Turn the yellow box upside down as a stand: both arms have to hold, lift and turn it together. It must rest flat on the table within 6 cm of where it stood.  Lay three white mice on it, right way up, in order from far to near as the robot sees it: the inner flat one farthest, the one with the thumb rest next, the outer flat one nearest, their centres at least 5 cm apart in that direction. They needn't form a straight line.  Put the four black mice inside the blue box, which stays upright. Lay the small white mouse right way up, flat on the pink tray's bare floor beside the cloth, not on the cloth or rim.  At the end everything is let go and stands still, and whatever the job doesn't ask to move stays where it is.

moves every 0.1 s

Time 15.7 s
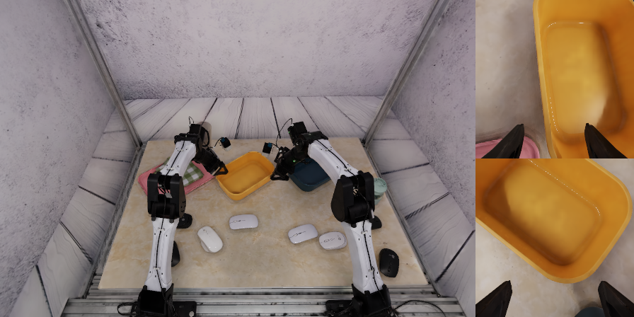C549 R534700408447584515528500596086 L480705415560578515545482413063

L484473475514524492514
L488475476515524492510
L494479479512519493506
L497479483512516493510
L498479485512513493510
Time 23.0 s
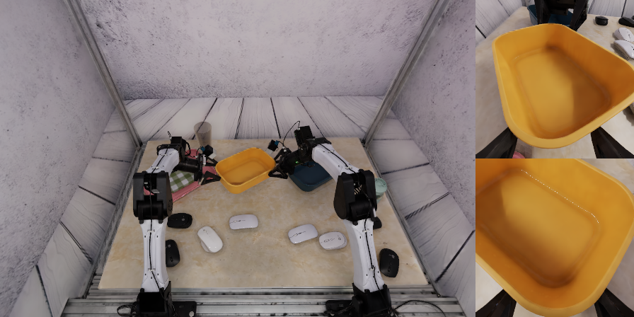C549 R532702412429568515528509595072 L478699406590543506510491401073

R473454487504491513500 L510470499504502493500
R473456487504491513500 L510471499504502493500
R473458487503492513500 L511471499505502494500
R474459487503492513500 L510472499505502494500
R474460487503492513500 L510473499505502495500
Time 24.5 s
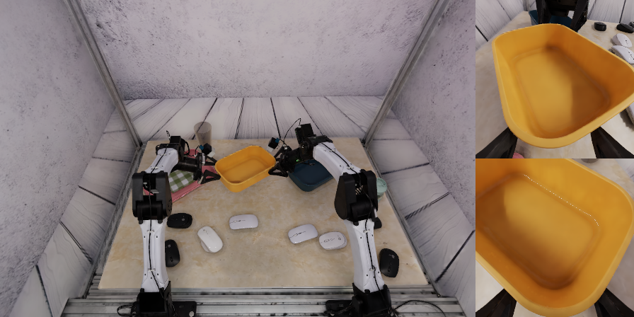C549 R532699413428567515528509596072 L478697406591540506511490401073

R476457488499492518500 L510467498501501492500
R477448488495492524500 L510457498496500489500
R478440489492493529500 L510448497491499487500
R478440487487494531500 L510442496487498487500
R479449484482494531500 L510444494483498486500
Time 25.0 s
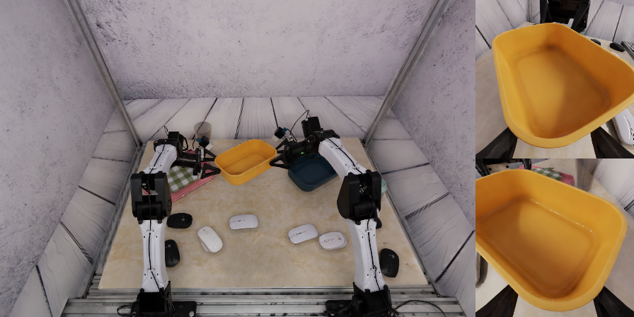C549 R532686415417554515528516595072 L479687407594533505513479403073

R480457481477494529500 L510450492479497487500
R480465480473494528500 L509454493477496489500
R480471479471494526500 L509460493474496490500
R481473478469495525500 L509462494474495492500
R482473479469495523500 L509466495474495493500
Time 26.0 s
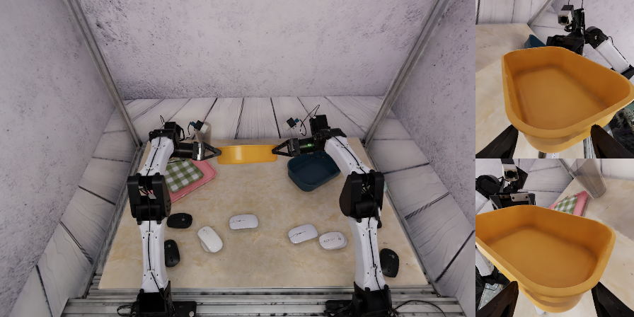C549 R533677412404527505525575561072 L480670405598519505518421441073

R489478479473497516500 L514489496475496499500
R491471481477499514500 L515488496476496499500
R493466483479500512500 L516487495477497499500
R495462485481501511500 L517486496478497499500
R496463487482502509500 L517488495477497499500
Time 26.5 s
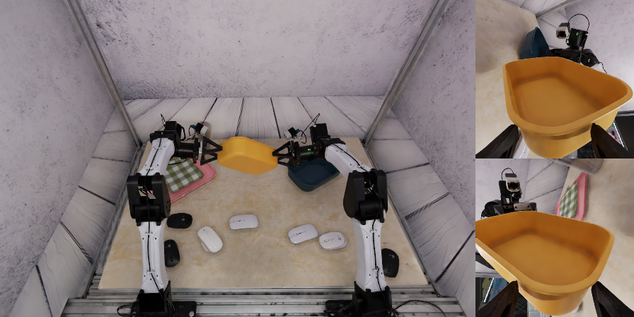C549 R533680409402521504522594527072 L481670406598518506519406473073

R496466485481502509500 L517490495476497499500
R495467485481502508500 L517490495476496500500
R495467486481502507500 L517491496476496500500
R496467487482502506500 L517491495476496501500
R497468487482503506500 L517492496477496502500
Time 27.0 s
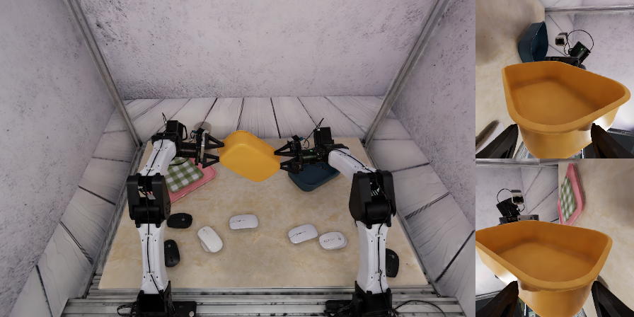C549 R535680406402520507520598492072 L483669406598517507517402507073

R497470487482503504500 L517494495476497503500
R497471487481504503500 L517496495475496503500
R497472490482504502500 L516496494475496504500
R498474488480505500500 L517498494474496504500
R498474488480505499500 L518498493474496505500
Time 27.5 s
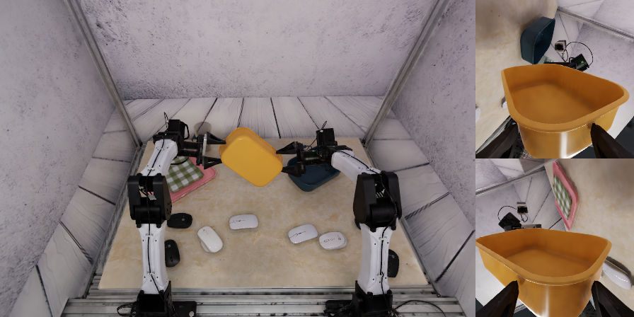C549 R536680403403524510518590461072 L485669406598519507515409539073

R497475487479505498500 L518498494474496506500
R497475488479506497500 L518499493474496506500
R496475489480506496500 L517501493474496506500
R496477491480507493500 L516506493474496506500
R495479491480507492500 L515508493474496506500
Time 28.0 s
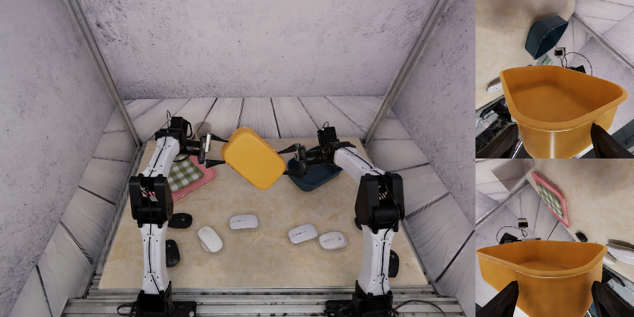C549 R538680401406534511519573434072 L487667404597525507515426565073

R495481491480507490500 L515513494474496507500
R494485490480507490500 L514519494473495508500
R493489490480506488500 L513525495472495509500
R492495491480506488500 L513530494472495511500
R492500493480505487500 L514534494472496512500
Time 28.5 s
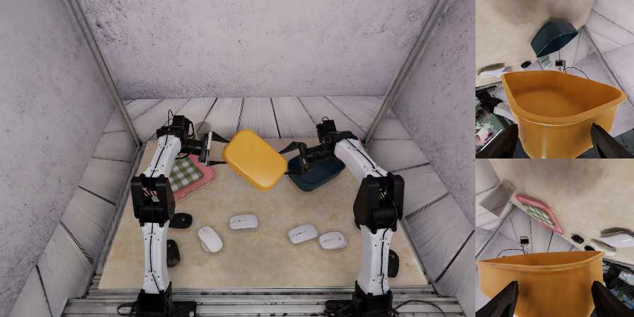C549 R540678399415552510521550416072 L488669405595531507511447584073

R491509495480505487500 L515536491471497513500
R491516496480504485500 L516539488471497514500
R491520495480504484500 L517540485472498514500
R490523495482503482500 L517543484473498515500
R489527495483503481500 L518545484474499515500
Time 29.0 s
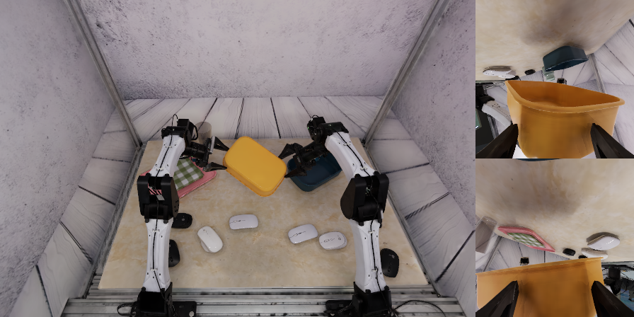C549 R540686400431572500524524406072 L487680406589545504509473596073

R489531496487503480500 L519548484477500516500
R488534496491503479500 L519549483479501517500
R487536496495503478500 L520547482483502519500
R486535499499502478500 L520544483488502519500
R484533502503501478500 L519540484492503520500
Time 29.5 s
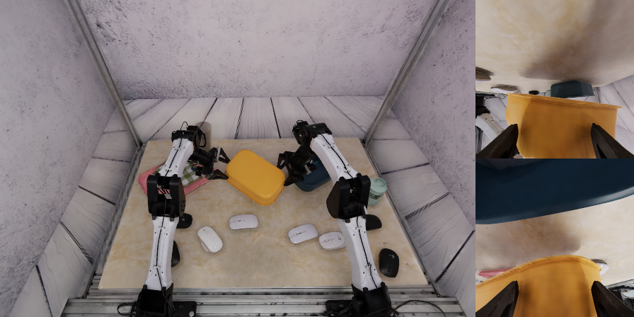C549 R541700398457590493526505403072 L488697405577563498508493599073

R483533505506500478500 L518538485495503520500
R483532507508501479500 L518537487497503521500
R483533508509501480500 L518538487498503521500
R484526510508501487500 L518526488498504514500
R484517513509501492500 L519517488498504511500
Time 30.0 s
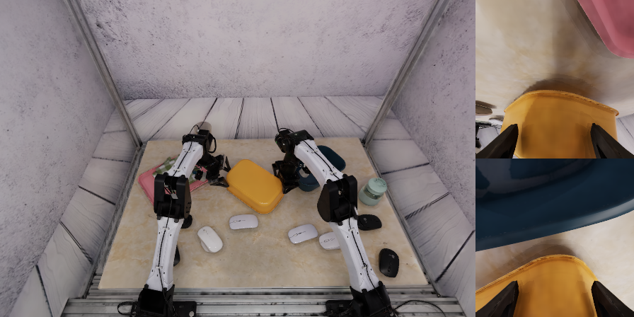C549 R542710395487599495528499404072 L488710404558581498508496600073

R485513515509501495500 L519512488498504509500
R485512514507502498500 L519509487497504506500
R485510514506502500500 L519506487497505503500
R490511513505502501508 L514504490498504501508
R493510512505502500508 L510503493499504501508
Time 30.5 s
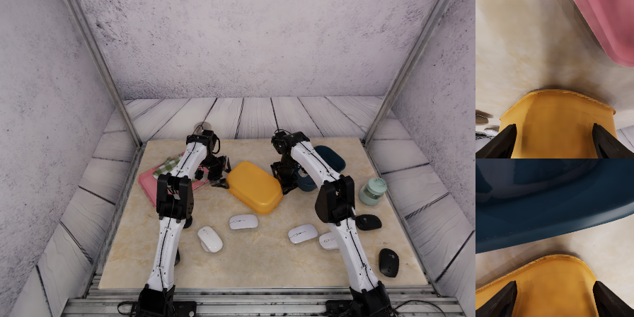C549 R542712396492600497528500404077 L488712404552586499507497600078

R495508511505502500500 L508503493499503501500
R499507510504502499506 L503503494498503501506
R501504510504502499506 L501503494498503501506
R505502510504501499500 L498503495499503502500
R508503509503501498500 L495503496499502502500
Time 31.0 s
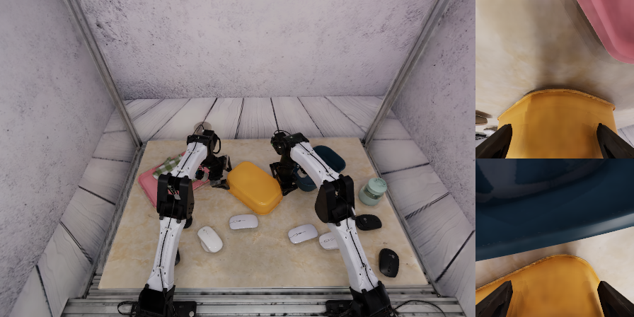C549 R541713397492600499528501404085 L488712404552586499507496600085

R510503509503501497500 L492504496499502502500
R511503508502501497500 L491504497499502503500
R511503508502501498500 L491504497499502503500
R509503507502501498500 L491504497499502503500
R508503507502501498500 L491504497499502503500
R509503506502501498500 L492504497499502503500
R509503506502501497500 L492504497499502503500
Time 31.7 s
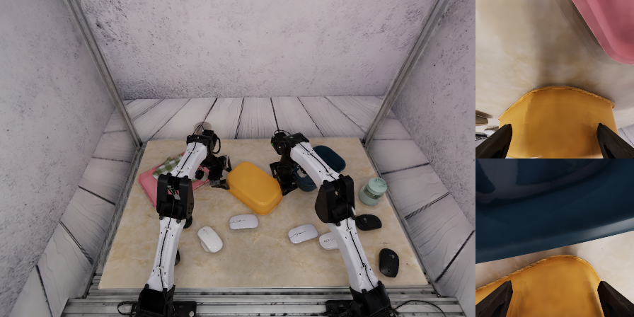C549 R541713397492600499528501404085 L488712404552586499508496600085

R508503505502501498500 L492504497499501503500
R507500504 L493504497
R505500502 L494504498
R503497501 L495504498
R502497499 L496503498
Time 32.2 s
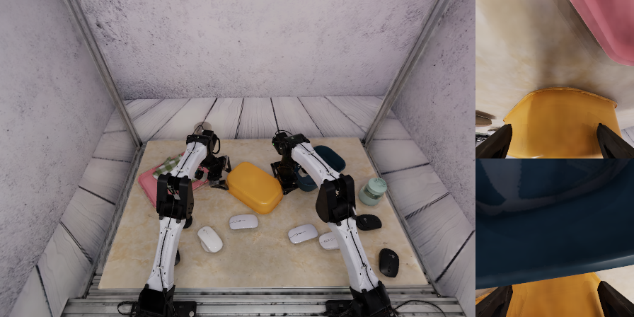C549 R543715399493600501527503404085 L487712404551586498510496599085

R502496499 L497503499
R501497498 L498503499
R501497498 L499502500
R501497498 L499502500
R501496498
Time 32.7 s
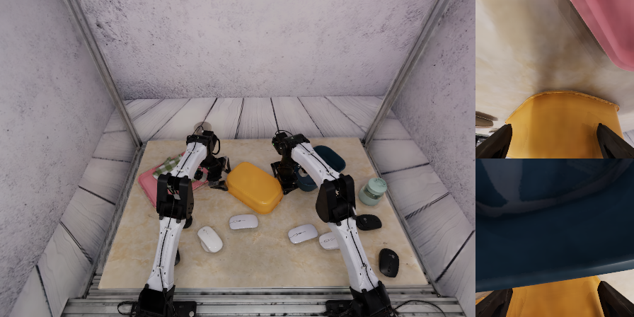C549 R543715400493600502527503404085 L487713403549587497510497599085

R501496498
R500496498
R500497499 L501499502
R501497499 L501499502
R500498499
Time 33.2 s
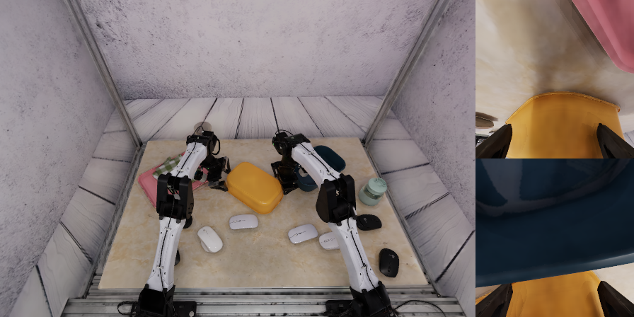C549 R543714399493600502527503404085 L487713403549587497510498600085

R500498499
hold
R500498501
R500498501
R499498501
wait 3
R501493499 L496494499
R502487497 L492488498
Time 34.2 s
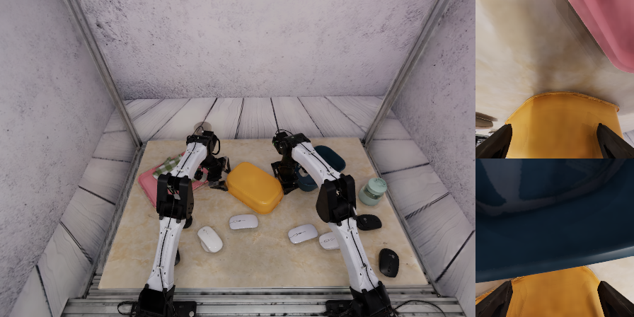C549 R543713399493600501527503404085 L487713403549587498510497599085

R505475493501500500500 L486477495
R507465490502500501500 L478466492
R509463482502500499500 L471458487501500501500
R511468473 L468452483
R512486463499500495500 L466455476503501505500
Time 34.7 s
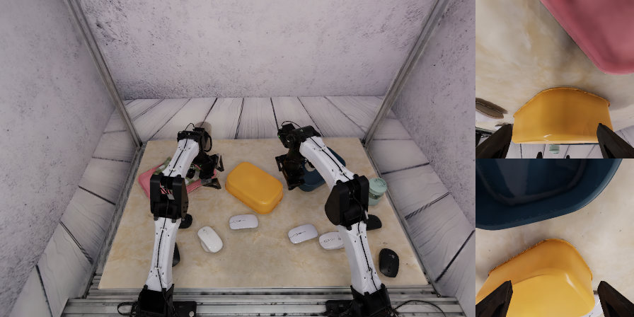C549 R546698393493600506527508404085 L478705401549587498507498600085

R510502458498500493500 L465465470502500508500
R509513459499500492500 L464481464501500511500
R504517463501500493500 L464492464501499513500
R503518465502500493500 L463499467503499514500
R504518466503501493500 L464500471505499515500
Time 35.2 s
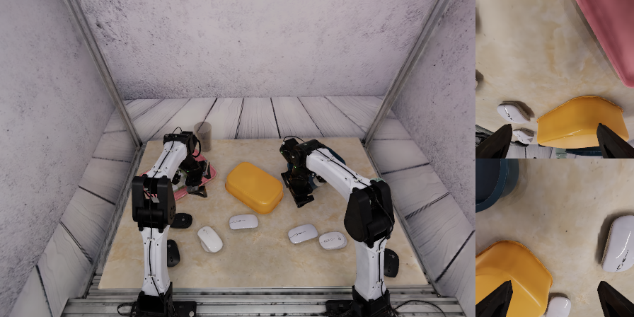C549 R551699373502600502528501404085 L466702387537593496505503600085

R505517467503501493500 L464500473506499515500
R506517466503501493500 L464500474507498515500
R508517466503501493500 L463501473506498515500
R509518464503501493500 L463502473506498515500
R510518466503501493500 L463502473505498515500
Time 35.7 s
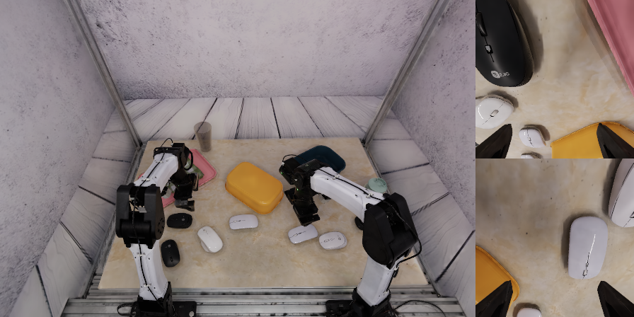C549 R554703357510599504530501405085 L454705374521598498502501600085

R510518470503501494500 L466502474505499514500
R507515480503502495500 L473500481504499511500
R506514486502502496500 L477499484504500510500
R504513490502501496500 L480499486504500509500
R505513490501501496500 L482500484503500508500
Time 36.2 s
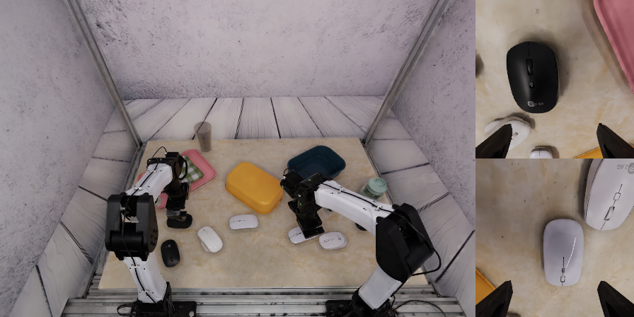C549 R557705349514599507529503404085 L445708366510600500499500600085

R504512491500501496500 L483498486502500507500
R504510493500501497500 L486497490502500506500
R503510495 L488497491502501505500
R503509496 L489497490502501505500
R502509497 L489497489502501505500
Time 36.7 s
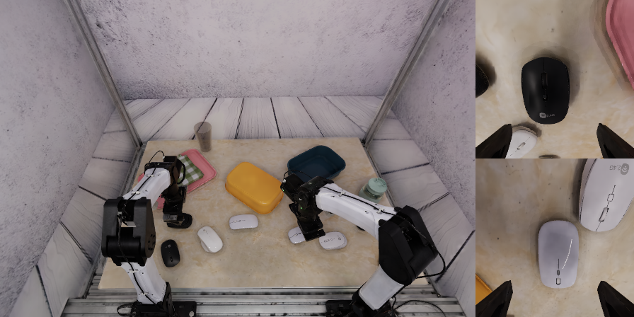C549 R557705348515599509529504404085 L442709363505600501498499600085

R502510496 L488497490502501505500
R502509496 L488497490502500505500
R501508497 L490497492501501504500
R500506499 L492496493501501503500
R500505499 L494495495501501503500
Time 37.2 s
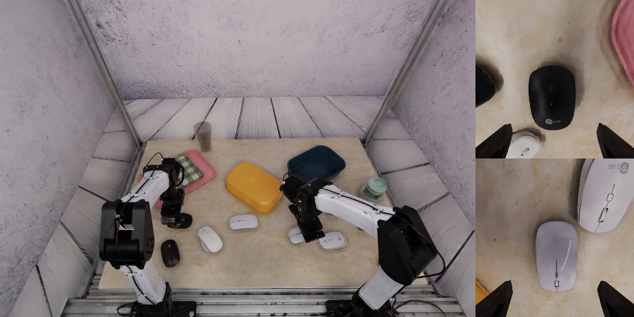C549 R557707347516598509529504404085 L440709361503600501498499600085

R501505499 L494495495
R501504499 L495496495
R501503499 L495496495
R500502499 L496496495
L497497497
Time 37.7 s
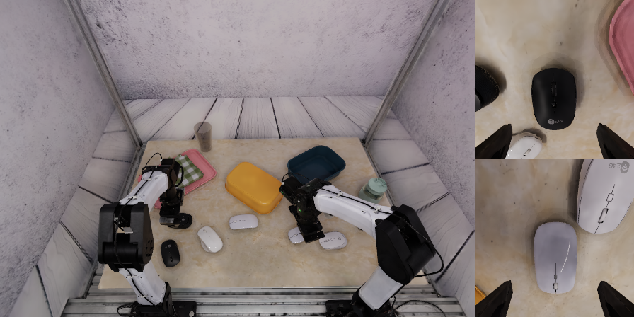C549 R557708347517598508529503404085 L439708361501600503498497600085

L498499498
L499501498
L500501498
L500501498
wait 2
R501505500 L501506499500499499500
R502510500500498500500 L502511500500498499500
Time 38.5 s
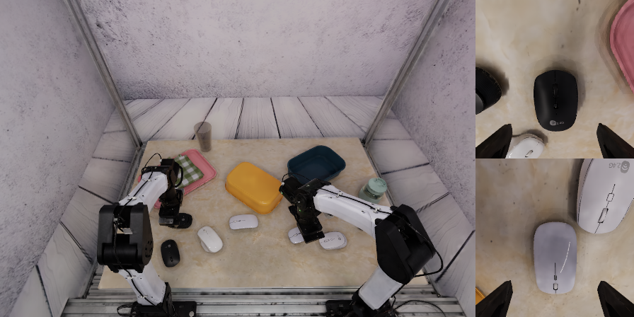C549 R558708347517598508529502404085 L439709360500600502499498600085

R502520501 L503520501
R502527502 L503525506502497499500
R500529504 L503529507502497499500
R498527506 L503531509502497499500
R497518508503498502500 L503525509
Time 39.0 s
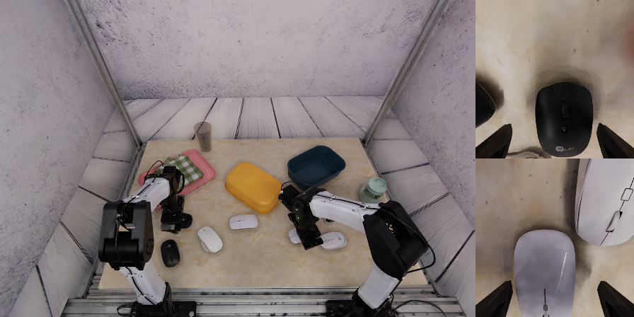C549 R559718345519598505529500404085 L439717358500600501498499600085

R497512508503499502500 L503519509
R497505507502499502500 L503511509
R499503505 L503508507
R500501504 L503507505
R500501503 L503507503
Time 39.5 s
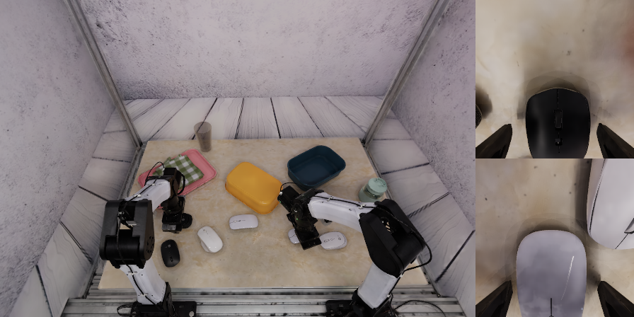C549 R558720346517598507529502404085 L439719360500600504498496600085

R500501502 L503507503
R500501502 L503507503
R500500502501499500460 L502506502499499499460
R501500501500499500460 L502503502500499499460
R501500501500500500460 L502501502500500499460
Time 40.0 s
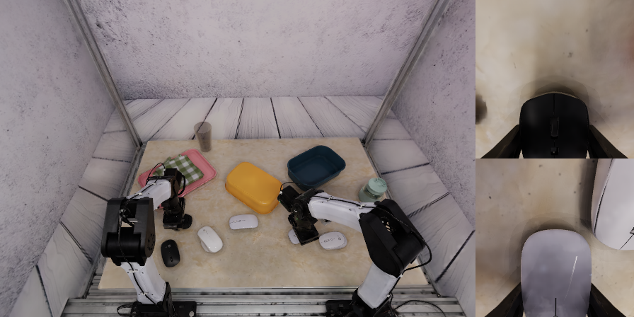C549 R558720347517598508531502405055 L439720360500600503496497600061

R501500500500500500460 L502500501500500499460
R501500500500500500460 L501500501500500499460
R500500500500500500460 L501500501500500499460
R500495499 L501495501
R500490499 L501490501
R499477499 L502477501
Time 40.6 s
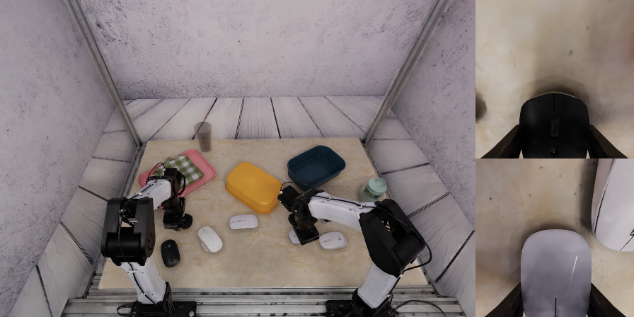C549 R558720347517598507531502405055 L439720360501600502496498600061

R498465498500499500490 L504465501500501500490
R493456498501497501490 L507458499500503501490
R489453496502496501490 L510456496500505501490
R492465494501496501490 L508465493500504501490
R496477493 L504476493
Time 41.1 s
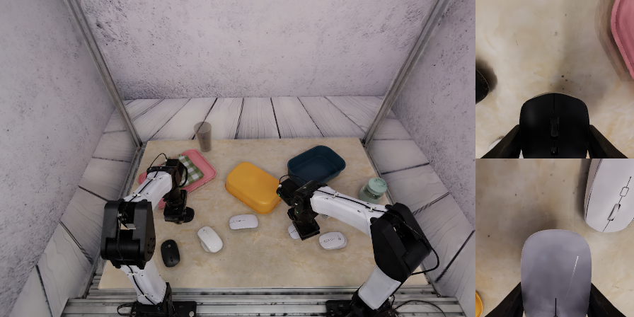C549 R556710347517598508533502406055 L442710362501600502499498600061

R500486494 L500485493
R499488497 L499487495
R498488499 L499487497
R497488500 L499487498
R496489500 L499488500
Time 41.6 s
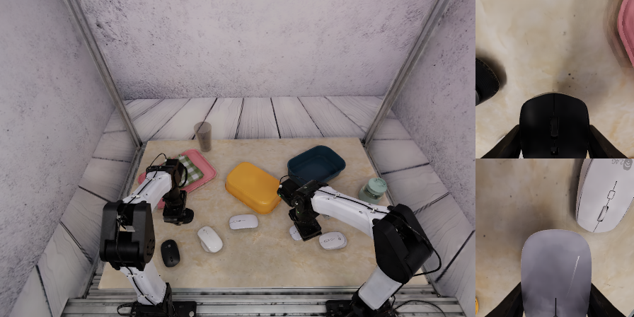C549 R556708345518598507534501406055 L442708360501600501499499600056

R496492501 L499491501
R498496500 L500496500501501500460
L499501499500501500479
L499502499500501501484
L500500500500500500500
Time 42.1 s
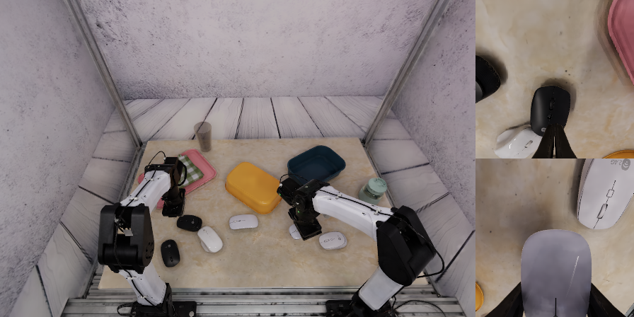C549 R556707345517598508534502406055 L442706360501600503499497600000

hold
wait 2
L503501499500503502540
L505501498501505504540
L508502497501507507540
L508503496501508508540
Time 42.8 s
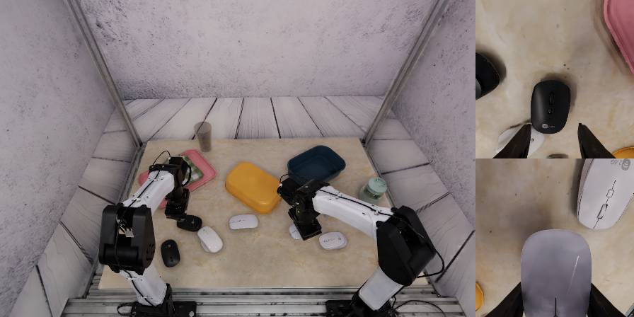C549 R556707345517598508534502406055 L445706360498600504505496600056

L508506494500509510539
L507507494500510511520
L507507495501510511500
L506507496502510511500
L501511498502506508500
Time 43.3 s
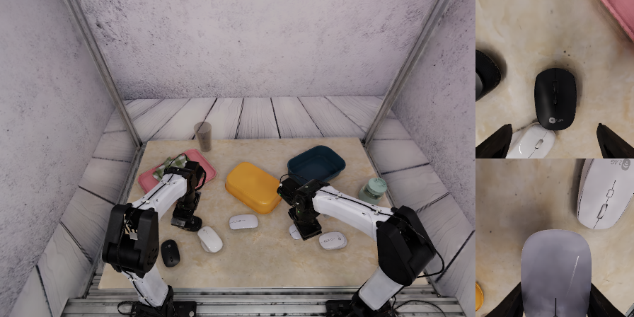C549 R556707345517598508534502406055 L450707358488599504519498598085

L497514500502503505500
L495523502501501503500
L496530503
L497534503
L497536503
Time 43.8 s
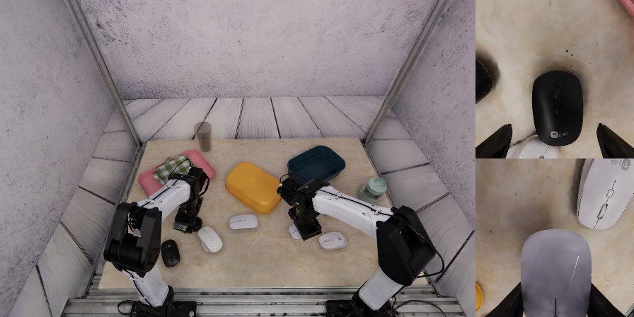C549 R556707345517598508534502406055 L450714357486599506521497598085

L497530504
L497523504
L497515503
L497512501
L496512499
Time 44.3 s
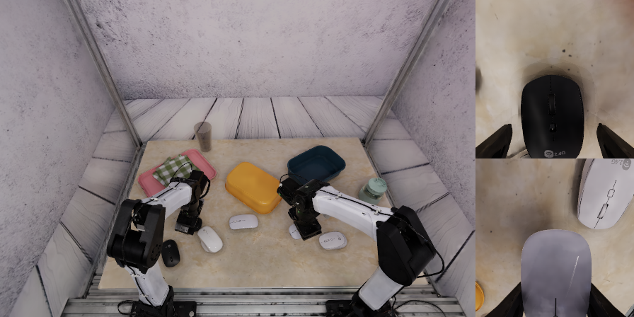C549 R556707346517598508534502406055 L451718358486599508521495598085

L496512498
L496512497
L496511497498501502500
L496510497498501502460
L497505499499500501460
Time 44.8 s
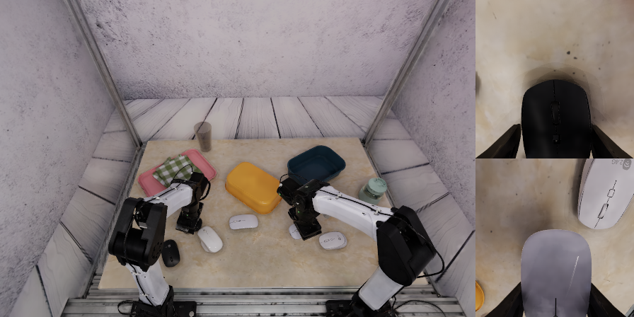C549 R556707346517598508534502406055 L450720358485599506521497598064

L498502501500500500460
L499502501500500500460
L499501501500500500460
L499501500500499500460
L499496500
L499491500
L501479499
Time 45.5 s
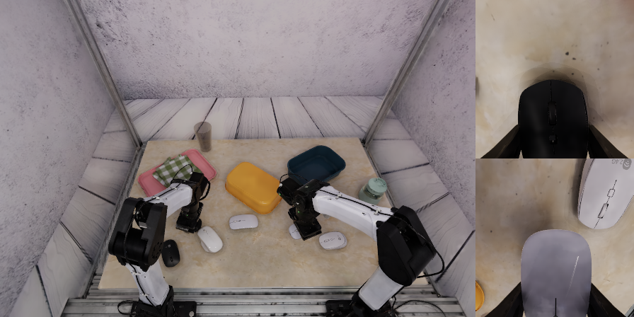C549 R556707346517598508534502406055 L450720358485599506522497598061

L502466499500500500490
L507457499500502500490
L512452498502504500490
L510462496501503500490
L507473494
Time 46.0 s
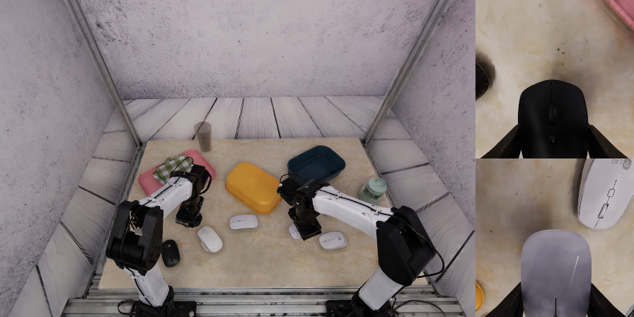C549 R556707346517598508534502406055 L451711359484599506524498597061

L503482494
L503485496
L503485498
L504485500
L504487500503501499490
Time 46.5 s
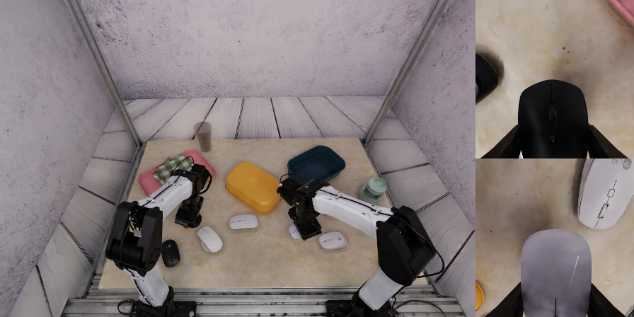C549 R556707346517598508534502406055 L452709357484599505524499597061

L503490500
L502495500
hold
hold
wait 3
R496497504500498500490 L507500499500502500490
